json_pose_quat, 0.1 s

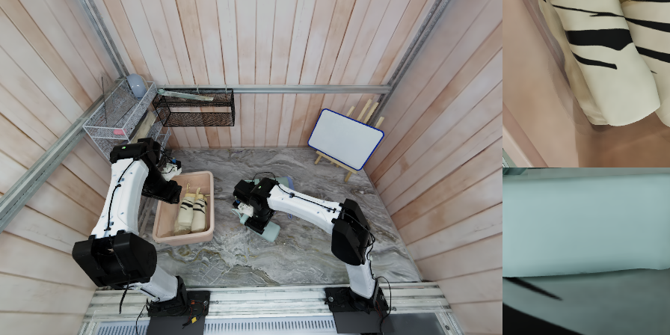R 242 21 86, -1 0 -100, 84 -54 -1, 47. L 294 354 215, 6 1 -100, -31 -95 -3, 65. Camera -49 62 800, 63 -1 -77, -2 -100 0
{"right": {"position": [0.242, 0.021, 0.086], "rotation": [0.003, -0.878, -0.479, 0.001], "gripper": 0.047}, "left": {"position": [0.294, 0.354, 0.215], "rotation": [0.010, -0.987, 0.155, -0.028], "gripper": 0.065}}

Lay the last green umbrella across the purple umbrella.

{"right": {"position": [0.310, -0.016, 0.112], "rotation": [-0.003, -0.793, -0.610, -0.010], "gripper": 0.002}, "left": {"position": [0.294, 0.354, 0.214]}}
